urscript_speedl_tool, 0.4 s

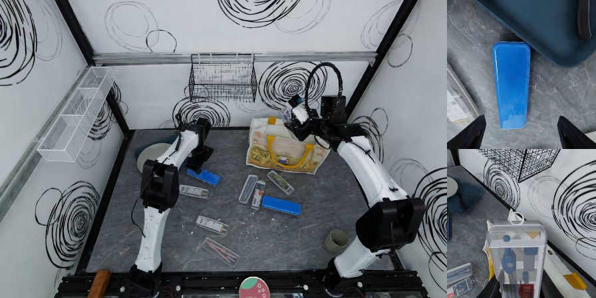R 243 575 610, -47 51 73, 73 -25 64, 37. L -100 815 587, 4 99 12, 44 -12 89, 80. Camera 892, 0 77 64, 100 0 0

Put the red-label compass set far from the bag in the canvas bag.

speedl(in_tool([-0.116, 0.113, 0.078, 0.20, 0.03, 0.00]), a=5) # right
rq_move(255) # right
speedl(in_tool([0.000, 0.000, 0.000, 0.00, 0.00, 0.00]), a=5) # left
rq_move(39) # left
